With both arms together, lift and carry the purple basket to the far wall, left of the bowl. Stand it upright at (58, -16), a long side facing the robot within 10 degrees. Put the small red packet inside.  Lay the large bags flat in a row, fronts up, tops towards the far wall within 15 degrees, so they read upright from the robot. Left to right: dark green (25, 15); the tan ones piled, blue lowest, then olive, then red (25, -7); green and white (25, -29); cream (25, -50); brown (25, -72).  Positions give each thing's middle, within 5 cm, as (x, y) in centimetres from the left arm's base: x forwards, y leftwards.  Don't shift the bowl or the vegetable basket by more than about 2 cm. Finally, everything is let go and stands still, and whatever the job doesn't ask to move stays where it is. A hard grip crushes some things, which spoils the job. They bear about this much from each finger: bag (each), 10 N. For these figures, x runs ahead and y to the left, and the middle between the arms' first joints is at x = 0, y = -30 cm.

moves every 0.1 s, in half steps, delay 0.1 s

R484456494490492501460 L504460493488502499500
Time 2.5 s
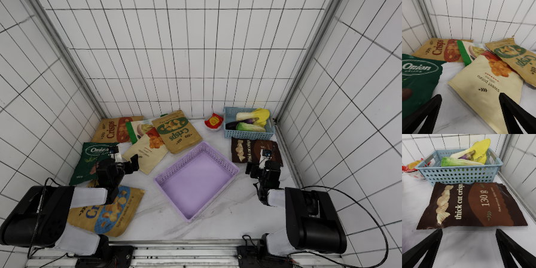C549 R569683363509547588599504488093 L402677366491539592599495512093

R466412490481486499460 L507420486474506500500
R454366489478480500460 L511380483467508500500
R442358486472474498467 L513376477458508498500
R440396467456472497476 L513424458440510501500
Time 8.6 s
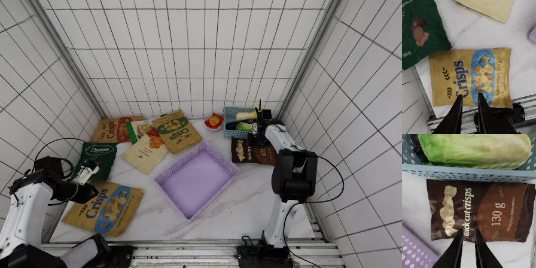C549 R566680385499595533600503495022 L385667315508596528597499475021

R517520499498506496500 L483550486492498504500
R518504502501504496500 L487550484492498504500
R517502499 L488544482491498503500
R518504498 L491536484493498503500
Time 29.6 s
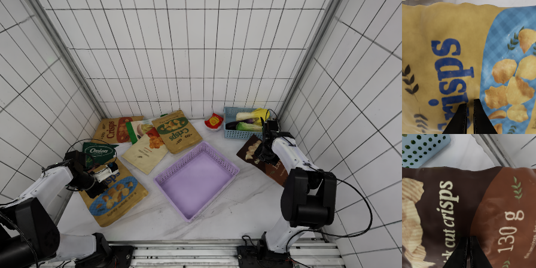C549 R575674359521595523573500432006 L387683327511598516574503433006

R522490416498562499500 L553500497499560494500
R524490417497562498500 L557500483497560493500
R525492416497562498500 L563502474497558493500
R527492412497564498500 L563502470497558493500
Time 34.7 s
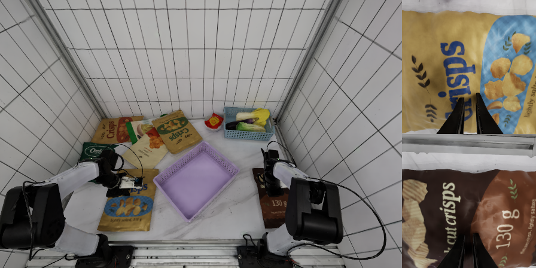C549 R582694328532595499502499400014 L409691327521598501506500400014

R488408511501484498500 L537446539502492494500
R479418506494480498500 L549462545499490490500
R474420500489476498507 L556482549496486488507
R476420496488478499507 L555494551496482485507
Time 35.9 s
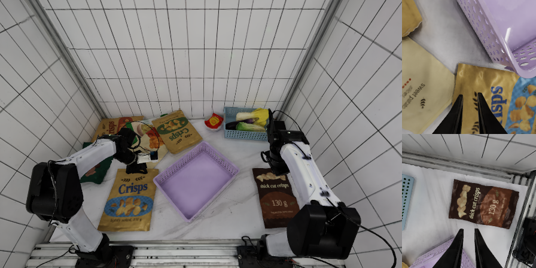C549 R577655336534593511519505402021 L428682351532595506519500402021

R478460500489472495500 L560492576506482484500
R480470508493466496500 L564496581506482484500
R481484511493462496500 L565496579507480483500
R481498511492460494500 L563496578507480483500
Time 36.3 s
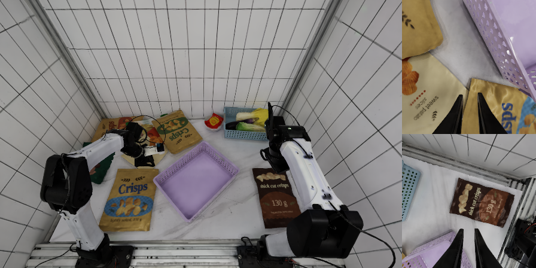C549 R574649337535593513530502405021 L436681361536593510525500403021

R478498514494458494500 L565498579507480483500
R477498516499456494500 L566498582507480483500
R478500519502456494500 L566500582507482483500
R478500519502456494500 L564500581507482483500
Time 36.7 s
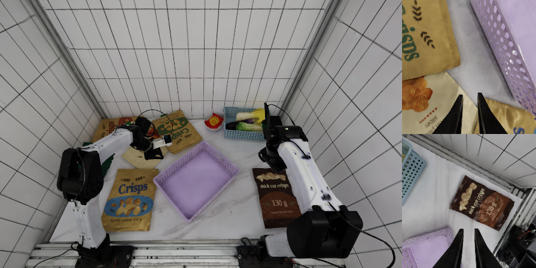C549 R572649338534592518549499413021 L446682374542590515533500406021

R476500522503456495500 L566500582508482484500
R476502525502456497500 L564498581508480484500
R475502524504456498500 L566498582508480484500
R471502526504456498500 L566498582508482484500
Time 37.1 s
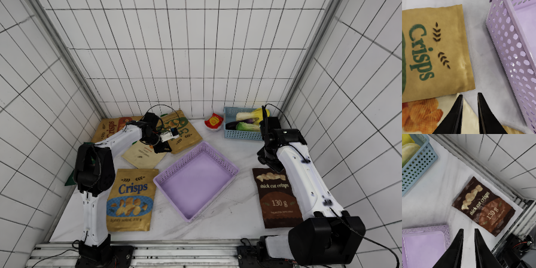C549 R570649340533591524562498421021 L454683384545587519540500408021

R466502526504454501500 L565500584508482484500
R465502527504454501500 L566500582508482484500
R465504527506454502500 L565502579508482484500
R465504527506452502500 L565500579508482484500
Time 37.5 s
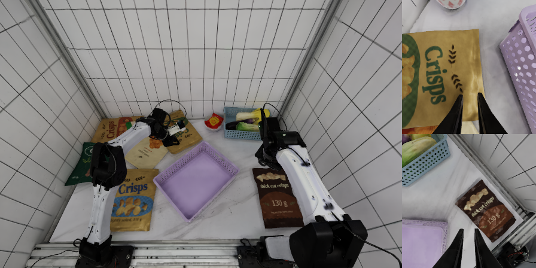C549 R568649342530590530575497434021 L463683396548584526546501411021

R459504533506448502500 L545500556506486487500
R453502538509442501500 L525502531504490491500
R446502541509436501500 L509502511501492496500
R445502540511434502500 L506500509502494497500
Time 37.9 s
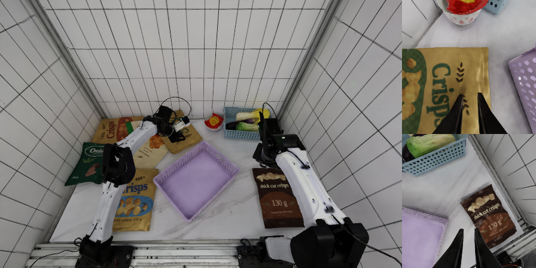C549 R564650346523590538589497454021 L469684403551581530551500414021

R445500543512434503500 L506498509502496497500
R442500543512434503500 L506500509
R441500545514432504500 L506500509
R441498545514432504500 L506500509
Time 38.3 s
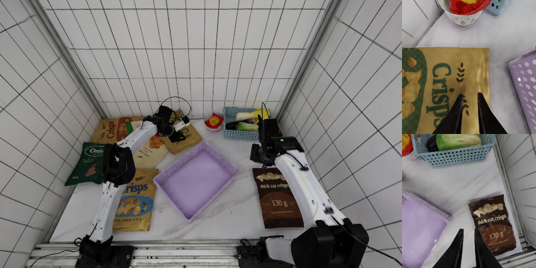C549 R560650350513589544597498476021 L469683403551580531552500415021

R441500545514432504500 L504502505
R442500543513432506500 L503504502
R445504543511434505500 L502504501
R447508540510440507500 L500506500
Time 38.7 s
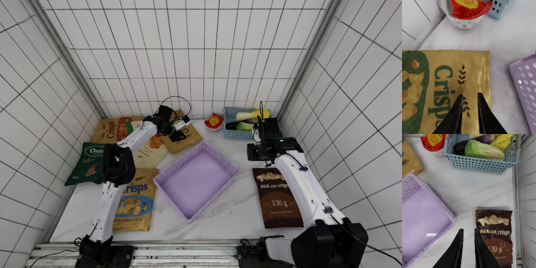C549 R554650354500587550600498504021 L470683404551580532553500415021

R454508537508448506500 L500504500
R461502530510462507500
R465498527509466508500
R467496528509468508500 L500496500
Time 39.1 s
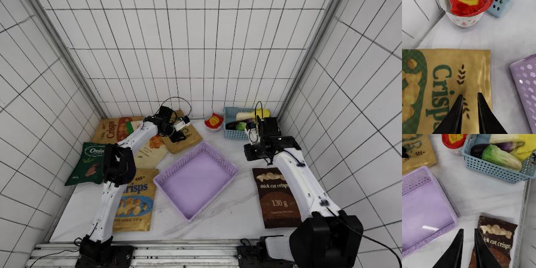C549 R550651357489586550597499523021 L470684404551580532553500415021

R466498530509466508500 L500494500
R465496532509464508500 L500496500
R466490533512466508500 L500494500
R471486529512474508500 L500494500
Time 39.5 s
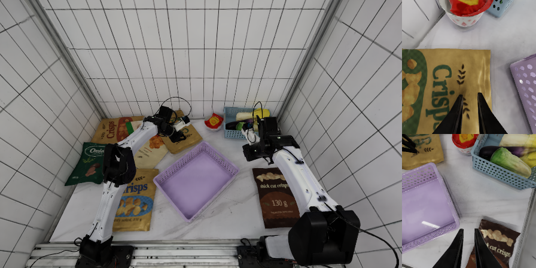C549 R548653358482586548594500535021 L470684404551580532553500415021

R475488524510480507500 L500494500
R478488522509486508500 L500496500
R480488520507488507500
R481490521507488507500
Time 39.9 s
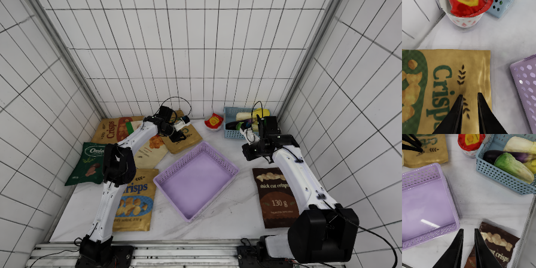C549 R547653359480586548592499539021 L470684404551580532553500415021

R481490521507490507500
R483492518506492506500
R489494509504494505500
R494494506
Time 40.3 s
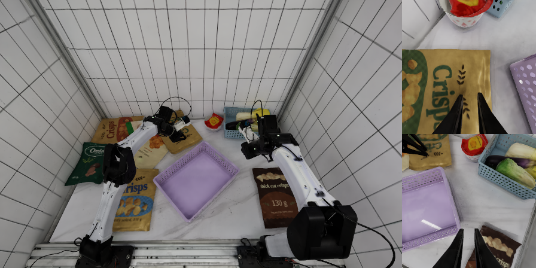C549 R545652361477584549591501542021 L470684404551580532553500415021

R498498503
hold
hold
hold
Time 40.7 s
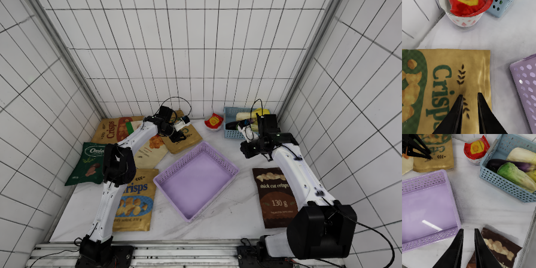C549 R544651362475583550590501543021 L470684404551580532553500415021

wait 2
L500520500501500498500
L501538498
L501552498502500497500
L503540499
L504526508508500496500
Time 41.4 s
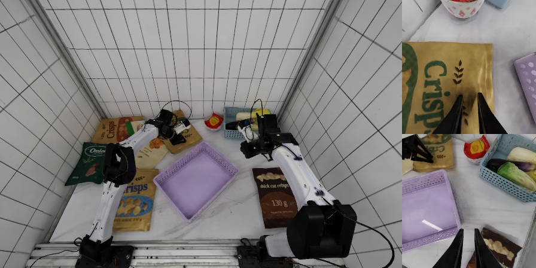C549 R544651362475583550590501543021 L470691403551581530553499415021

L505518511508500496500
L504518508505500496500
L502520504
L502526501
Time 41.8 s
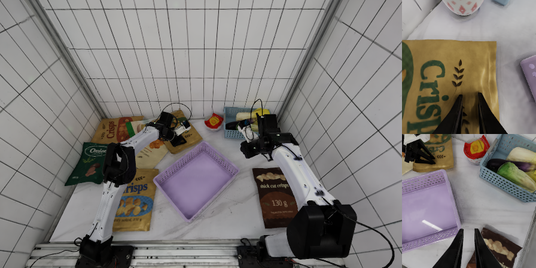C549 R544651362475583550590501543021 L470692404552579533553501415021

L499532497
L501536496
L501538496
L501538496
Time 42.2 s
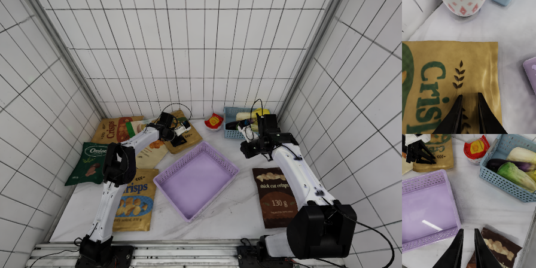C549 R544651362475583550590501543021 L470693405552578534553502415021

L499538494
L500536493
L498536492
L498538492
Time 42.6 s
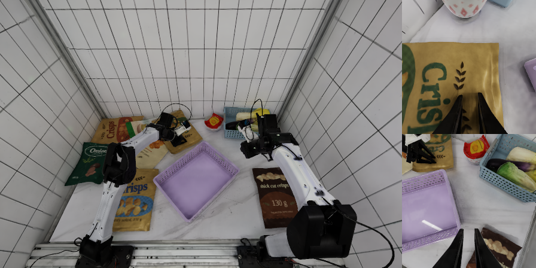C549 R544651362475583550590501543021 L470694405552578535553503415021

L498534492
L497524493
L494522494
L493518496
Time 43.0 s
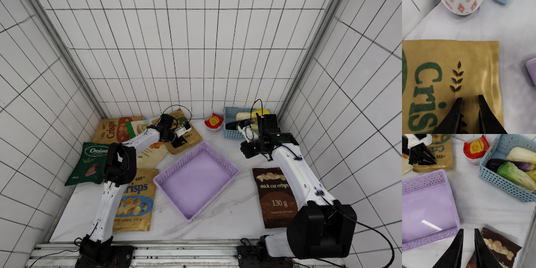C549 R544651362475583550590501543021 L471696405554577534552502414021

L492518494
L493516496
L494516494
L494514494
L494514494
L494514494
L494514494
L494514494
L497512493
L497512493
L497512493
L498510496
L498510496
L498510496
L498510496
L499510494
L499510494
L499510494
L499510494
L498510496
L498508496
L498504496
L499504494497500501495
L499504494497500501495
L499504494497500501495
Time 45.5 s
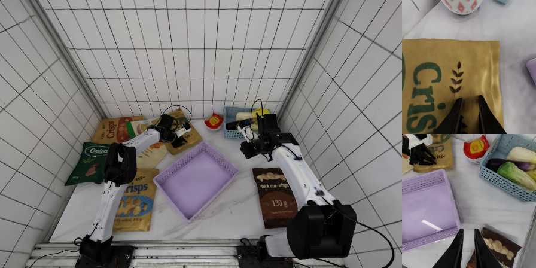C549 R544651362475583549590501543021 L471696405554577534552502415018

L497506493496500502495
L497504493496500502495
L497506493496500502495
L498504492496502502495
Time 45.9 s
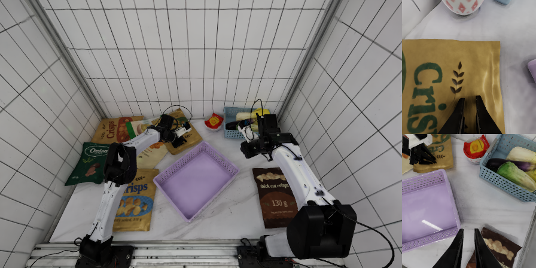C549 R544651362475583549590501543021 L471696405554577535552502415012

L497504493497500501495
L496504495
L495504497
L498504496
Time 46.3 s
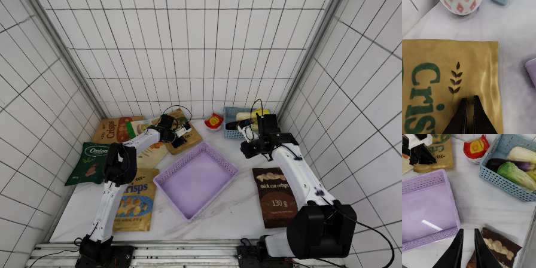C549 R544651362475583549590501543021 L472696405555577534552501414006

L498504496
L495502497498500503508
L495502497
L495490497
L496478495
L495444497
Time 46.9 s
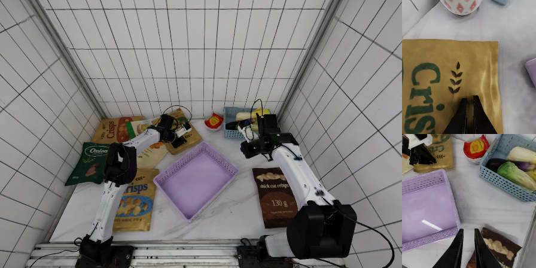C549 R544651362475583549590501543021 L472696405554577534552501414006

L495410497
L497414501
L503420509508500498500
L508428517513502494500
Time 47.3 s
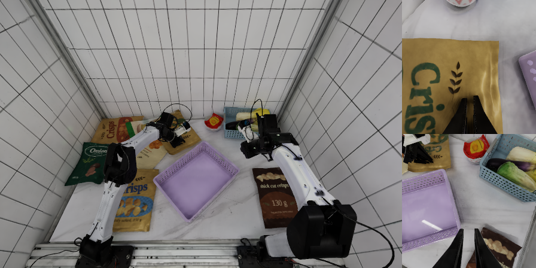C549 R544651362475583549590501543021 L469694401550582528553497415006

L512428522517502492500
L512428522517502492500
L513428523517502492500
L512430525517502492500
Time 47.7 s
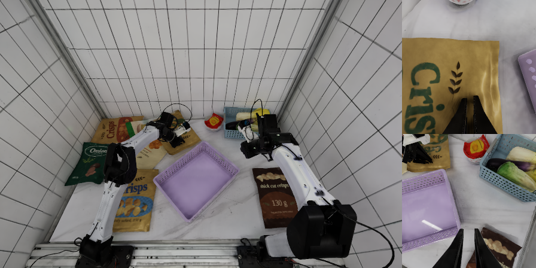C549 R544651362475583549590501543021 L469693401549583527553496415006

L511436524517502492500
L511442524517502492500
L511450519517502492500
L509452518514502493500
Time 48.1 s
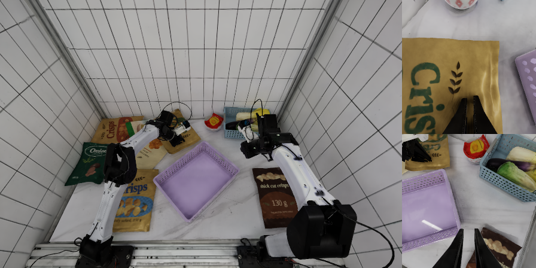C549 R544651362475583549590501543021 L469691402550582528553497415006

L509458516513502494500
L507476507508502496500
L505496503
L501506498
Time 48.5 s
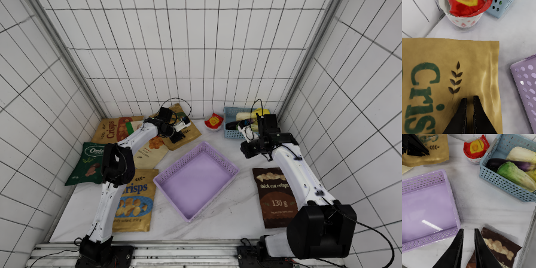C549 R544651362475583549590501543021 L471685404552579533553501415006

L499510497
L499510494
L498512496
L498512496
L498510496
L498510496
L498510496
L499510497
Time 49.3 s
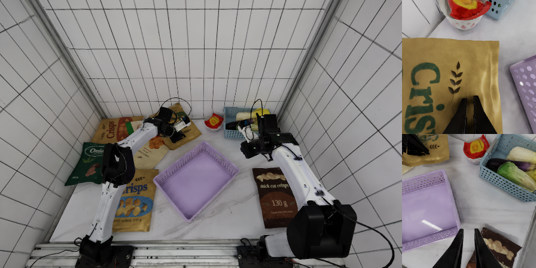C549 R544651362475583549590501543021 L471685404553578533552501415006

L499508497
L499506497
L499506497
L500504500
L500504500
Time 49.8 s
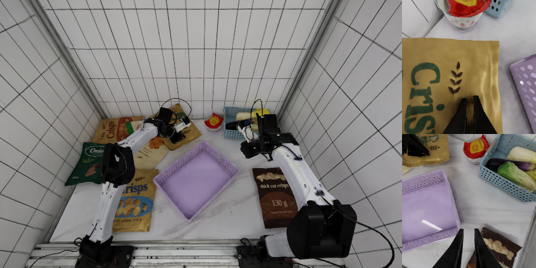C549 R544651362475583549590501543021 L471685404553579533552501415006

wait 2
L500454500
L500406500
L481396485500484500500
L459420463498468503500
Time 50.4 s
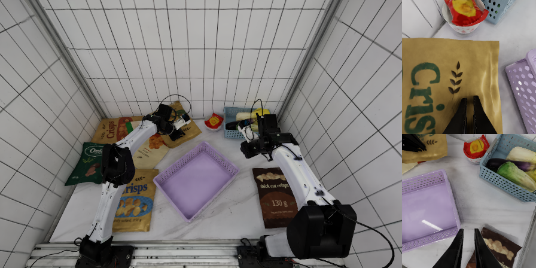C549 R544651362475583549590501543021 L471674404554577534552501415006

L457468460494468506500
L452454471499458504500
L447438482508452503500
L454450486506458502500
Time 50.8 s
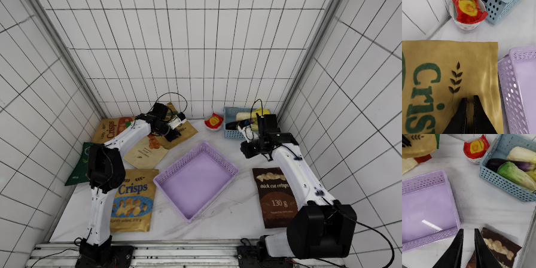C549 R544651362475583549590501543021 L465672395547581535563498422006

L456448490508454503500
L457454496508448503500
L453474483502442504500
L456476483502438504500
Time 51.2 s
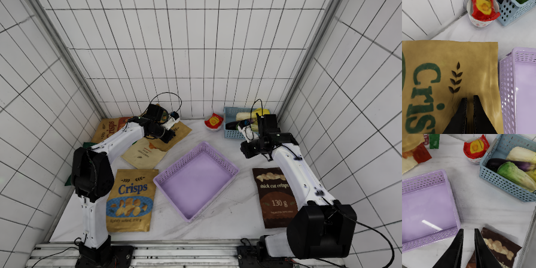C549 R544651362475583549590501543021 L458667391537582543577499436006

L459476485505436503500
L458476487505434503500
L454478486505432503500
L451478487505432503500
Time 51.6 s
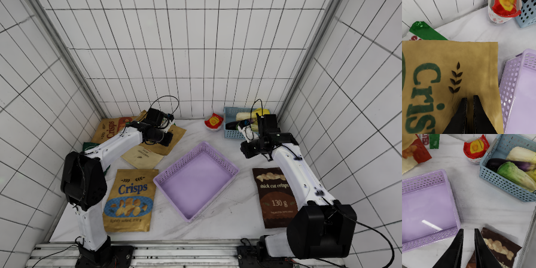C549 R544651362475583549590501543021 L454667385523584549591499458006

L451480484503432502500
L448480480503432502500
L447484475502432504500
L446486469499432504500
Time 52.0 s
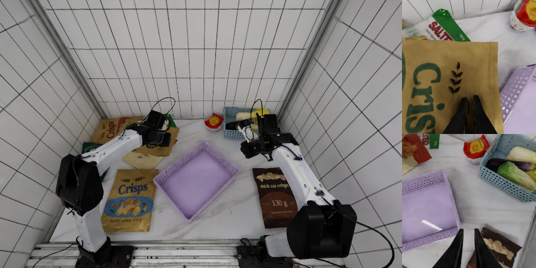C549 R544651362475583549590501543021 L450666383509584553599499484006

L444488468499432504500
L442488464499432504500
L439486462498430506500
L438484459498430506500
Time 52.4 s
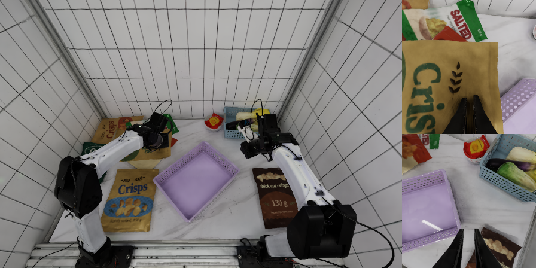C549 R544651362475583549590501543021 L445666378494586551599499513006

L438482459500432507500
L440478460501432506500
L441474463504432505500
L440474460504432505500
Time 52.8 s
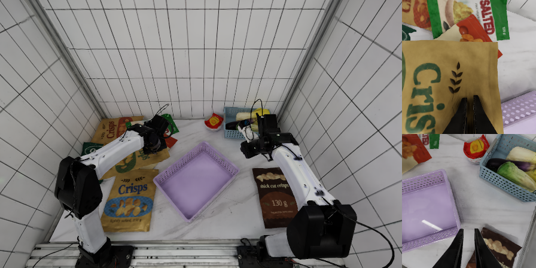C549 R544651362475583549590501543021 L439667372479588542590500544006

L440476460503434507500
L439478457502434508500
L438478459502434508500
L436484455499434509500
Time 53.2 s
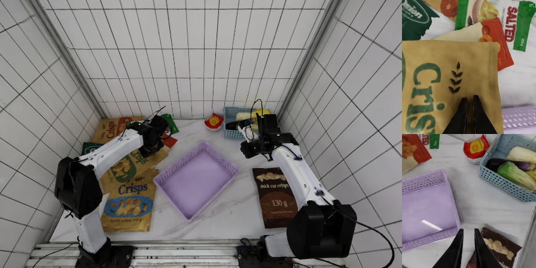C549 R544651362475583549590501543021 L434665367471589534574498567006

L436488455499434509500
L433492453496434509500
L430494454495434511500
L430496454495434511500
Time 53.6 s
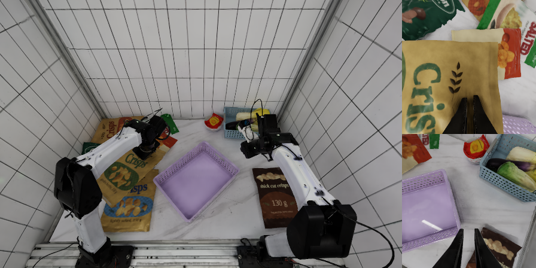C549 R544651362475583549590501543021 L429664362465591524552497585006

L431504452493436510500
L433510449492436512500
L432530443491440511500
L433552439490442508500
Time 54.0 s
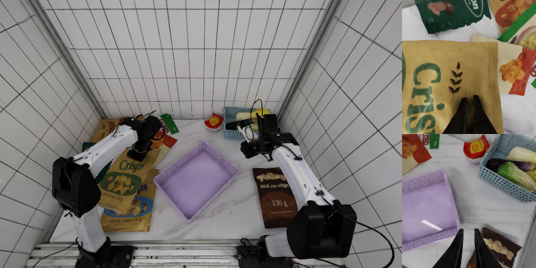C549 R544651362475583549590501543021 L423663358461591515529496596006

L444552444489456509500
L455552456494464508500
L465548470501472506500
L468544472501476506500
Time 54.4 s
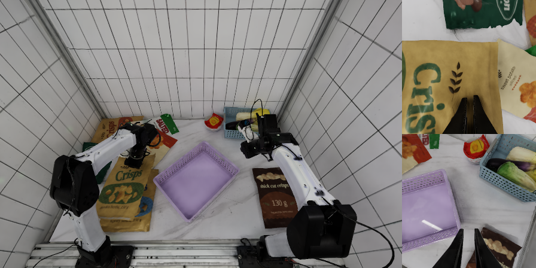C549 R544651362475583549590501543021 L416675351458591501508502600006

L473538482501482506500
L481528492504488505500
L483528493501492506500
L482520491498494506500
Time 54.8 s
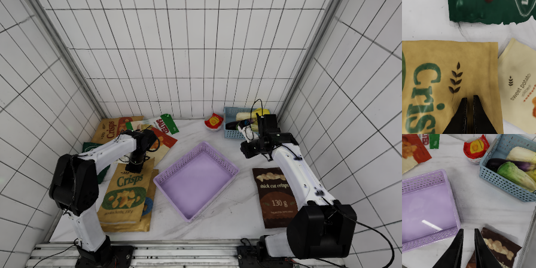C549 R544651362475583549590501543021 L415680350459591500503501600006

L482516491497494508500
L482518488496494509500
L479522484493494510500
L481524482493494510500
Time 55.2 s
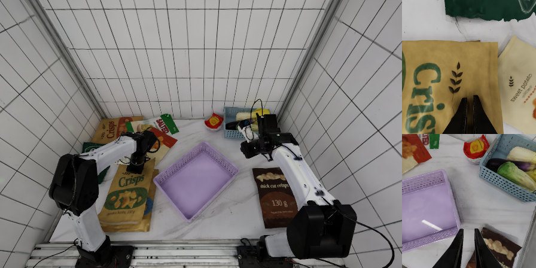C549 R544651362475583549590501543021 L415683351460592502502498600006

L481526482492494509500
L481528482491496511500
L481526482491496511500
L481524482491494511500
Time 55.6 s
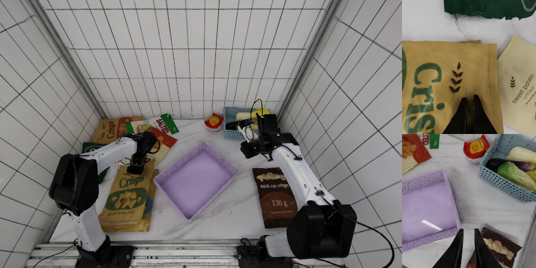C549 R544651362475583549590501543021 L415684351460592503502498600006

L481524482491494511500
L481522482491494511500
L481522482491496511500
L479522481491496511500
L481522482491496511500
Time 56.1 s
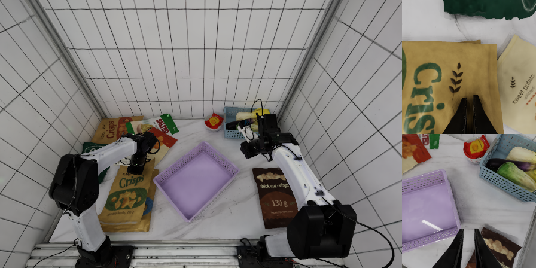C549 R544651362475583549590501543021 L415684351459591503502498600006

L485520483490496508500
L487518484491496506500
L488516485492496504500
L491514484493496503500
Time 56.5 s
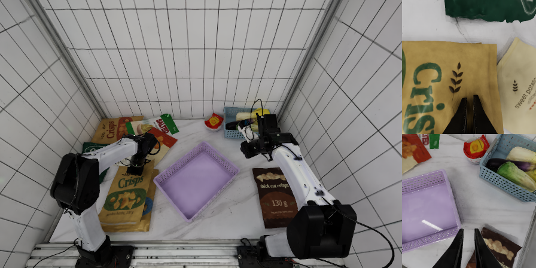C549 R544651362475583549590501543021 L414686350457590502501499600006

L495502489494498501500
L496496492
L497494493
L497494493
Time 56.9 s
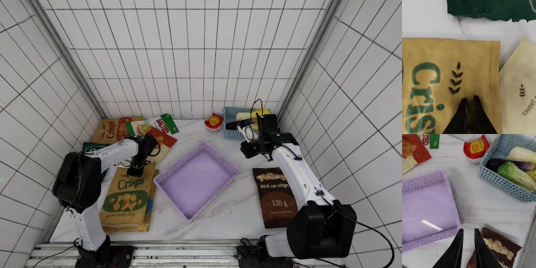C549 R544651362475583549590501543021 L413688349456590500500500600006

L501494496
L501494498
L503496499
L503496502
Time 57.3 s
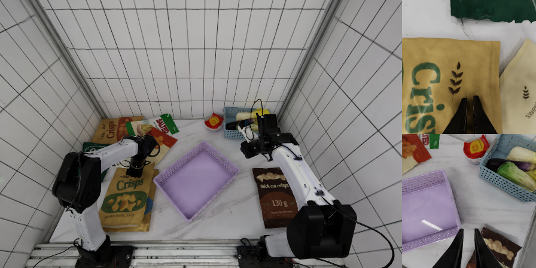C549 R544651362475583549590501543021 L412687348456590498500503600006

L504496505
L503496507
L503496507
L501496506
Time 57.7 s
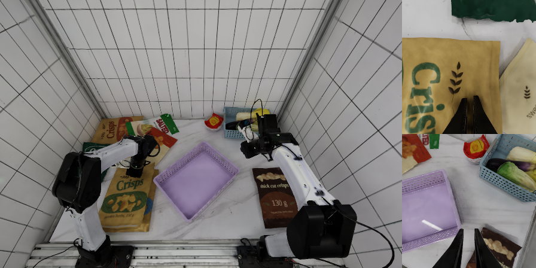C549 R544651362475583549590501543021 L412687348456590497500503600006

L501498506
L501498506
L501498506503500499514
L501498506503500499509
L499498504
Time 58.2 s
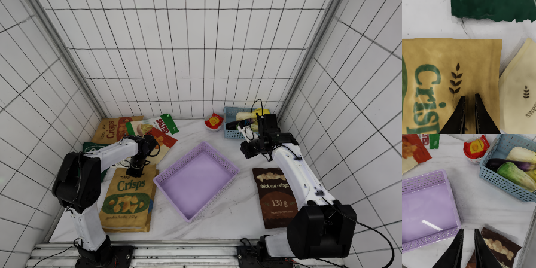C549 R544651362475583549590501543021 L413687348456590498500503600014

hold
hold
hold
hold
L501470503
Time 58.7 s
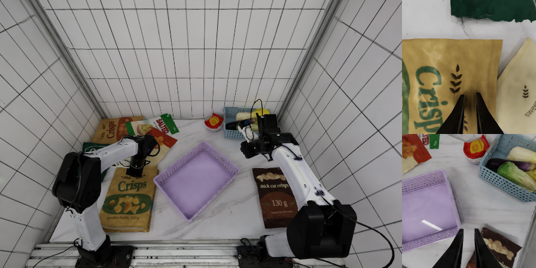C549 R544651362475583549590501543021 L413687348456590498500502600016

L499442502
L474414507
L445396507498498499500
L415398506496496499505
